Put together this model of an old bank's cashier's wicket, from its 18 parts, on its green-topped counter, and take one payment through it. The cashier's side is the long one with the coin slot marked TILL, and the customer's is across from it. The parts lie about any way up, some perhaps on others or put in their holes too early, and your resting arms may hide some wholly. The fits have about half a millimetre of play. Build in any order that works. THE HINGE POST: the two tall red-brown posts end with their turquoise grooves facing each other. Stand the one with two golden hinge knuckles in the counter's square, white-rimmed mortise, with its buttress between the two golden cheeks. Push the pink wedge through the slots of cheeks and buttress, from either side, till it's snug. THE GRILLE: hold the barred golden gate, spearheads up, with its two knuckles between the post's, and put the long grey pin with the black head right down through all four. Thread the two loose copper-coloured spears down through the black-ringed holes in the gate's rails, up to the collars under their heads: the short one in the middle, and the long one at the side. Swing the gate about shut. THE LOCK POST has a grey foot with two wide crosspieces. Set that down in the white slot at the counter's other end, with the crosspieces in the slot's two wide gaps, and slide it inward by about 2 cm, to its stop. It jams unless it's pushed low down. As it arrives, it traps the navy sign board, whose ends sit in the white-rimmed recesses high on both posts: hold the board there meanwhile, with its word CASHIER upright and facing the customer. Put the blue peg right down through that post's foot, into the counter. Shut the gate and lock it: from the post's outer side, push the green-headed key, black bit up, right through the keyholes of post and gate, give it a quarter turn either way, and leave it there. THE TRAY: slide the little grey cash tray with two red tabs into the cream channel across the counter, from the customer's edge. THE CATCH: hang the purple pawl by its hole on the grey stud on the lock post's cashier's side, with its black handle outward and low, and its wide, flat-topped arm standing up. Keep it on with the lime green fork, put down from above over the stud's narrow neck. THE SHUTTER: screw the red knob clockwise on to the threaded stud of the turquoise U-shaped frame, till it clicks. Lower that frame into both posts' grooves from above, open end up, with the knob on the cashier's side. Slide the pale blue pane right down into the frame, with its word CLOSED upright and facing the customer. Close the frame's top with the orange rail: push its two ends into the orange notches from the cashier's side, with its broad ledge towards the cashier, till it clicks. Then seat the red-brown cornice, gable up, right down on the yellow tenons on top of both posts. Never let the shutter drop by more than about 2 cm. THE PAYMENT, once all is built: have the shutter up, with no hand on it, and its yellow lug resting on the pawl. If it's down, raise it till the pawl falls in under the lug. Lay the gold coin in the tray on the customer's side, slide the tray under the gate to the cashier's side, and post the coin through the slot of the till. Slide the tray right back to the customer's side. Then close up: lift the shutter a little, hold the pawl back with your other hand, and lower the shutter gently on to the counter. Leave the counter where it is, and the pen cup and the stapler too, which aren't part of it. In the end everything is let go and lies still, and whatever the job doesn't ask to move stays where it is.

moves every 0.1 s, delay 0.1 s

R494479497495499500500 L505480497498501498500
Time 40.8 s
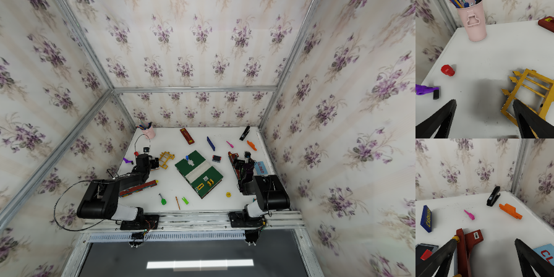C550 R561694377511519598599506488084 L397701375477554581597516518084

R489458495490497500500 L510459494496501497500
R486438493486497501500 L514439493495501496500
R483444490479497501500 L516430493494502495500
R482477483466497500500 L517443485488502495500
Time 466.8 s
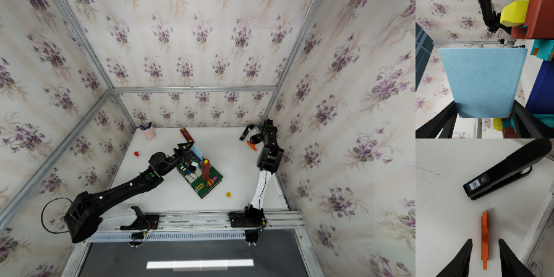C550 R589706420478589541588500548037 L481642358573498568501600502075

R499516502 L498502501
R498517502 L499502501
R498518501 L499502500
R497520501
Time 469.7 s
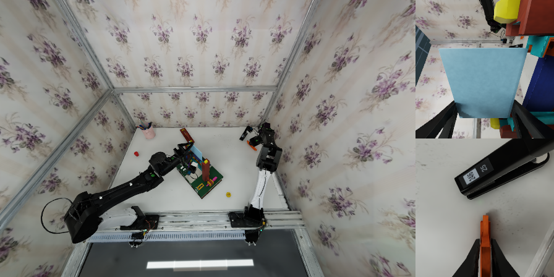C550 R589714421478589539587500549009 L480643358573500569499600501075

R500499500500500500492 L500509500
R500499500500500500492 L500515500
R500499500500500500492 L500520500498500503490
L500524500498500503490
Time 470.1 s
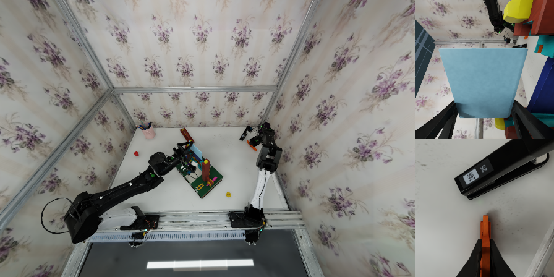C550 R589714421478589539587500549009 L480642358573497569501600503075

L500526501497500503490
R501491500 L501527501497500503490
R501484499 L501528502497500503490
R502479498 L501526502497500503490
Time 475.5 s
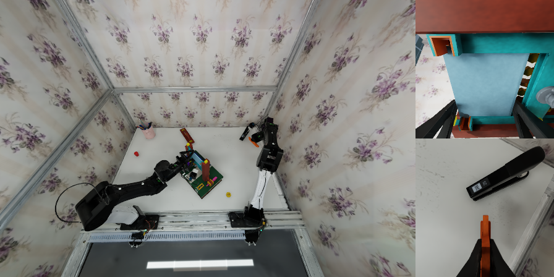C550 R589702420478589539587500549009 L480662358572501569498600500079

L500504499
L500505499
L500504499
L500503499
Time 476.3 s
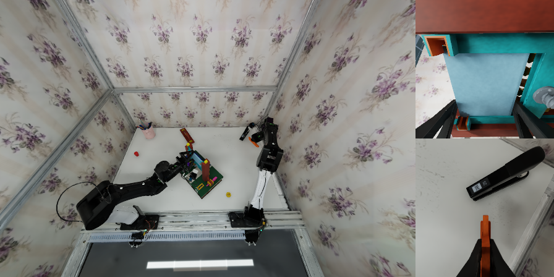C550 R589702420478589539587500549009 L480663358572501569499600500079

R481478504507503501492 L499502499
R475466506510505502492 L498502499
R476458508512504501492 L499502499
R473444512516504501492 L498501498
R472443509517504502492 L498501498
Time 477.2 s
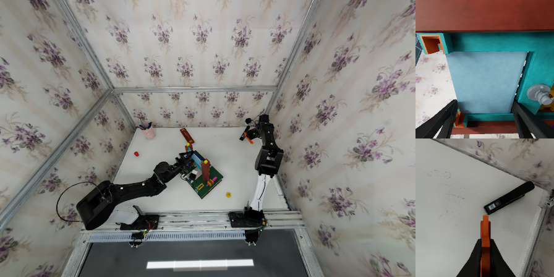C550 R576689421477582552590497544009 L479664358573501569499600500079

R468452497512503503492 L495499495
R474456499512502502492 L496499496
R474454498512502502492 L494497494
R474456495511502502492 L491497491
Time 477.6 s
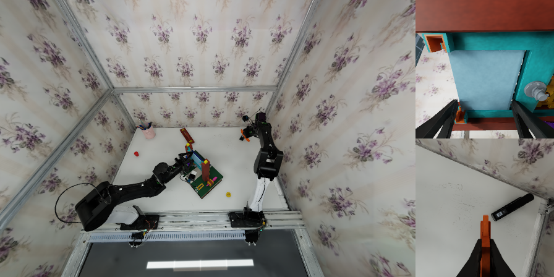C550 R567680420475578558590497543009 L478664357573501569499600500079

R469455491511502502492 L489496489
R475461493510501501492 L492498491
R476458492510501501492 L490501491498500500500
R477458490510502501492 L487504490497499499500
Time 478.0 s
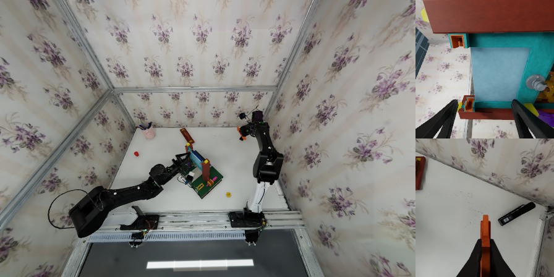C550 R559672417473574562590496544009 L475662354572498569501600503079

R472458486510502501492 L483505488496498499500
R477463488509502501492 L487502491497499499500
R478460488510502501492 L480505494495496496500
R479461486509502501492 L472511496493494493500
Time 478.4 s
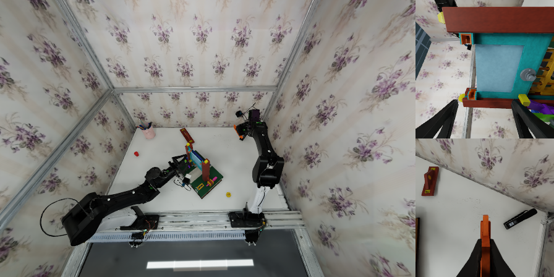C550 R551664414470570565589496546009 L471662351572497570503600501079

R475460482509502501492 L465515495492492491500
R479465485508501500492 L474506497495494492500
R480465482508501501492 L476500500495493491500
R480466480507502501492 L475500504494492490500
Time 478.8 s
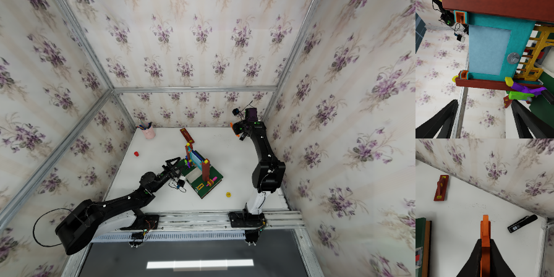C550 R543655410468566568588494547009 L462667349567498574510599494079

R476465476507502501492 L470505505493490489500
R481470480506502501492 L477505504494492492500
R482470477506502501492 L478505506493492492500
R483471475505502502492 L477503508493491491500
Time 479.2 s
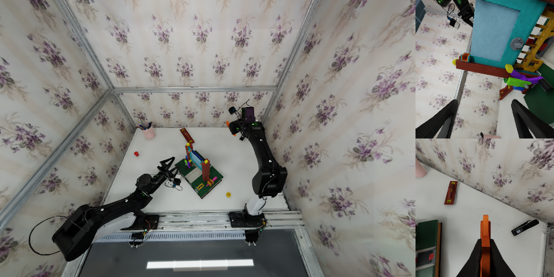C550 R535647405465562570587493549009 L454669350560497580519598489079

R478470470505501502492 L472507510491489491500
R483474476505501502492 L480508507492492493500
R485473474505501502492 L481509508491492494500
R485475472505502502492 L479511510490491494500
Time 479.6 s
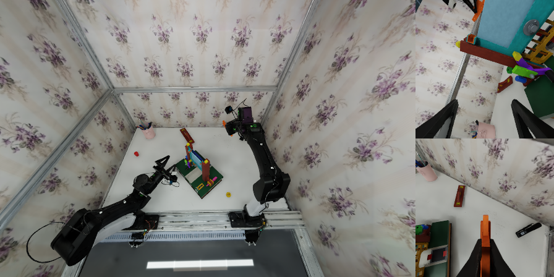C550 R528641398462560571586493551009 L447669353553496585529595486079

R480474467505501502492 L475514513488489493500
R485477473504501502492 L481512510490491495500
R487475473505501503492 L482513510489491495473
R487477471504502503492 L480513511489491494473
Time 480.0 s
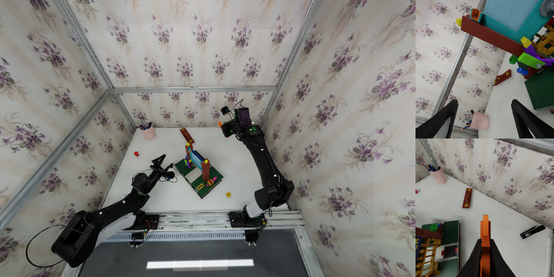C550 R522635390459557571584494554009 L441671356546500589536591481072

R482474465504500503492 L476512514488489493486
R487478471504501503492 L482508511491491495500
R490478471504501503492 L484508512490491495500
R489479469504501504492 L482506514490491494500
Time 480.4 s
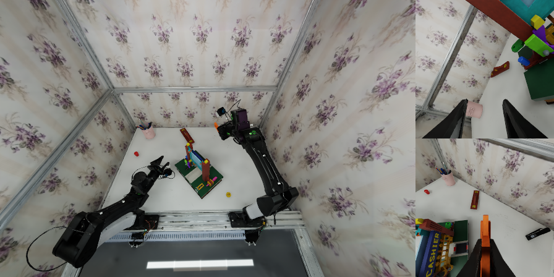C550 R515630381455555570582495557009 L435675358538506592543587476052

R484479463504500504492 L478506517489489493500
R490481470504501504492 L483504513491491495500
R492483470503501504492 L485505513490492495500
R491486469502501504492 L483506513490491495500
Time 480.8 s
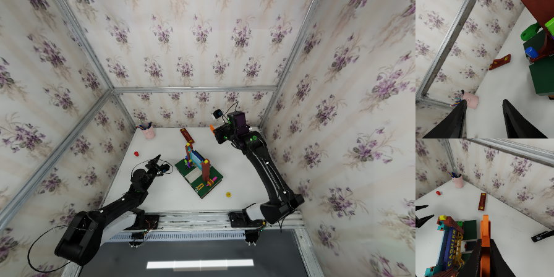C550 R509625371450552569579496561009 L430677362530512595551582473052

R485487463501499504492 L478507516489489494500
R490488471501501504492 L484506512491491495500
R492490471501501504492 L484506511490491495500
R490492470500501505492 L482505512490491495500
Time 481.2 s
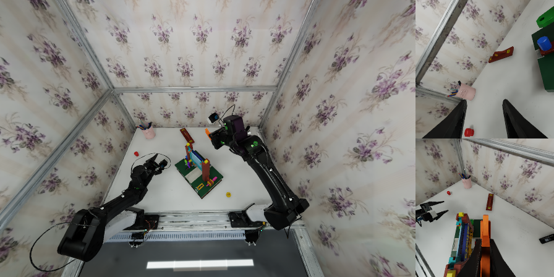C550 R503622362445552566576498565009 L424680365523519595558576471052

R484493463499499505492 L478505515489489494500
R490493472500501505492 L483505511491491496500
R490497475499501504492 L484506510490491495500
R487502476497501504492 L482506510489491495500
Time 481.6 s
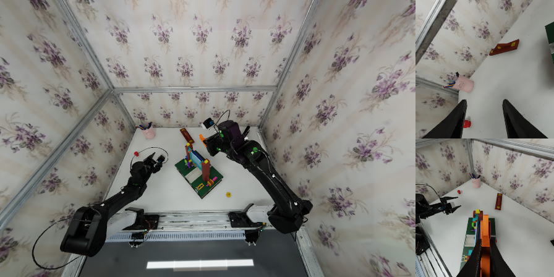C550 R496622351440552561572502569009 L419681368516526595565570470052

R479505470496499504492 L478506513488489494500
R487502479497501504492 L484505509491491496500
R487504481497502503492 L485507508490491496500
R485507482497502503492 L483508508489491495500
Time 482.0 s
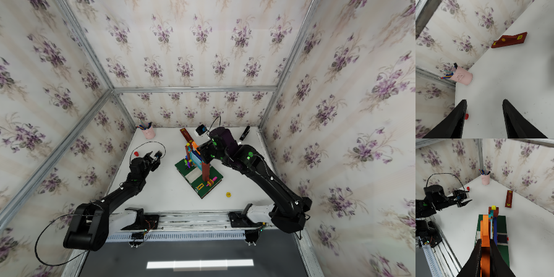C550 R489624342436554554568507573009 L414683371509535593572563470052

R476513476495500502492 L478506512488489494500
R483510485497501502492 L483503509491491496500
R482512489497502502492 L484505507490491496500
R480515489496503501492 L483507507489491495500
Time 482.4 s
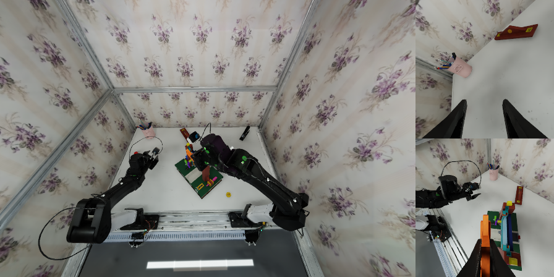C550 R482629334434558547564511576009 L409685375503542591578556471052

R473518483496501501492 L478507510488489495500
R479512489498502502492 L483505507490491496500
R480514491498503502492 L484505505490491496500
R479514491498503502492 L483506505489491496500
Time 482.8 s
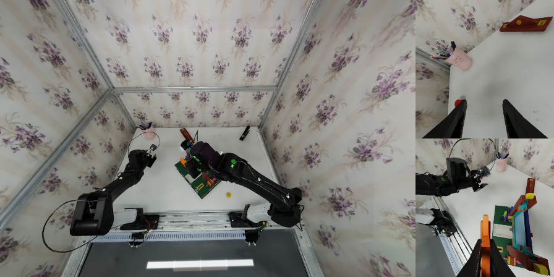C550 R475636327435564541562514577009 L403687377498550587583549474052

R473519486497502502492 L479506508487489495500
R479514491499503502492 L484505505490491496500
R480517492499504501492 L484506504489491496500
R480517492499504501492 L483507503488491496500
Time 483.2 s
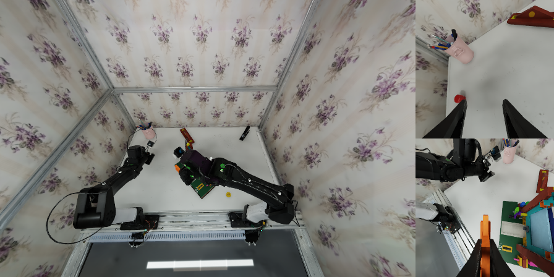C550 R468644322436568535560516578009 L398688380494557582588542478052

R476523489499503500492 L478507507487489495500
R482519493499503500492 L483505504489491497500
R483521495500504500492 L484506502489491496500
R483522496500504500492 L484507501487491496500
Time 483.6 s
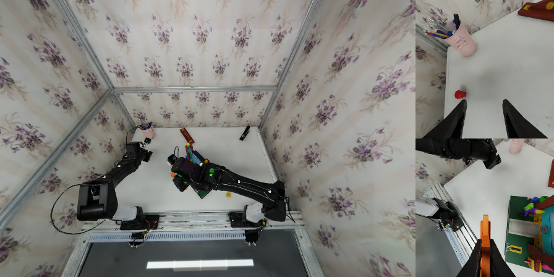C550 R462653317439573532560516578009 L393689383490565575592535482052

R480529492500504498492 L479507504486489495500
R483522495500504499492 L484505502489492496500
R486525498501504498492 L484507499488492496500
R488527501501505498492 L484508498487491495500
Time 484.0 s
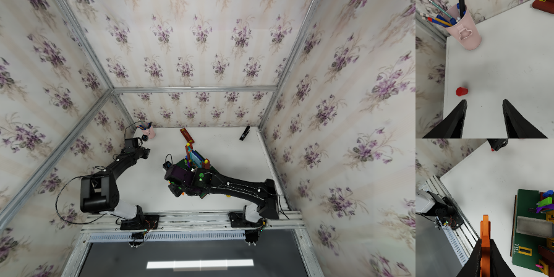C550 R458662314443577529560515578009 L388690386487571569595529488052

R486534500501505497492 L481507502486490495500
R488527501501504498492 L486506500488492496500
R491529503502504497492 L486507498487492496500
R492529506502505497492 L484508497486491495500
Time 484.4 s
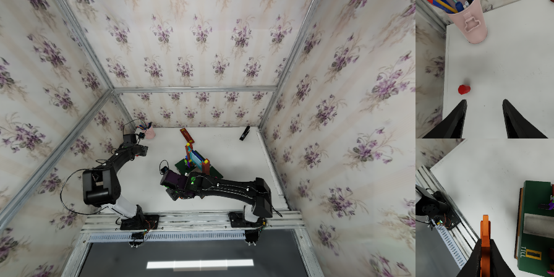C550 R455673313450582527562513577009 L383692388486578561597522494052

R492536507502505496492 L480508499485490495500
R494530506502505497492 L485507496487492496500
R497531508502505496492 L486508494486492496500
R498530511503505496492 L486509493485492495500
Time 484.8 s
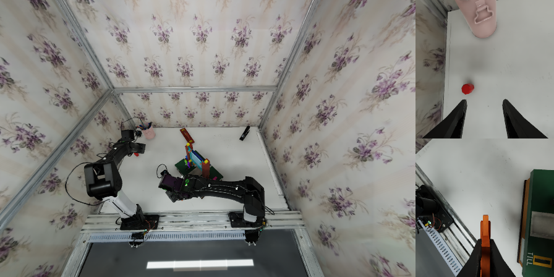C550 R454684313456586526564510576009 L378693391485583554598517500052

R499537514503506495492 L482508496485490494500
R501531512503506495492 L486508493487492495500
R503532513503505495492 L487509491485492495500
R504530515503506496492 L488510490485492494500
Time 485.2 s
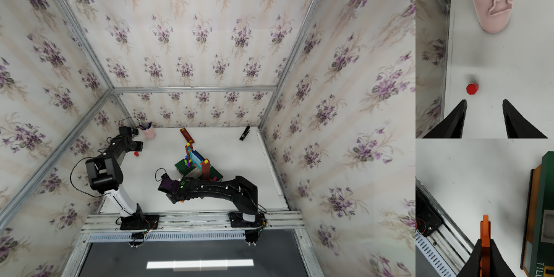C550 R453696314464590525566506575009 L372695393486589544599512509052

R505533516503506495492 L486509493485492494500
R505529515503505495492 L488509489486493495500
R504524512503505498492 L488510487484492493500
R502518509504504500492 L489510487484492493500
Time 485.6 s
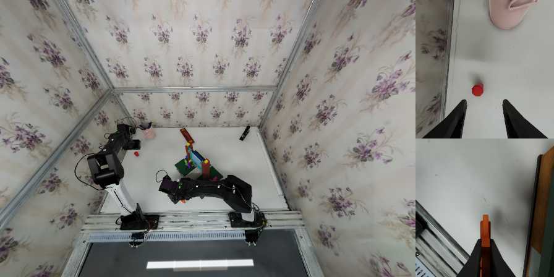C550 R455705316469592525568503574009 L367696395486592537598508516052

R501516508504503501492 L488510488484492493500
R500513508504503502492 L492511484485493493500
R501508508504503501492 L498511483487496494500
R501504508504503501492 L502511484489498496500
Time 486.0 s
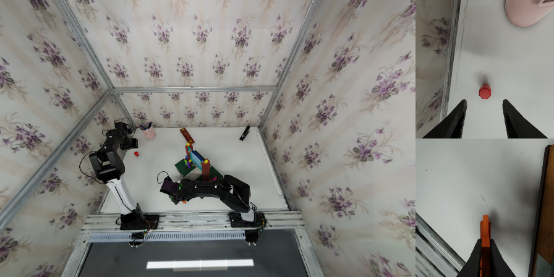C550 R455709316470592525568503573009 L362698395488595528597505524052

R501502508504503501492 L504511486491499496500
R502501508504503501492 L503511489492499497500
R502502507504503501492 L502511490493499497500
R503502507504503501492 L501510491493500497500
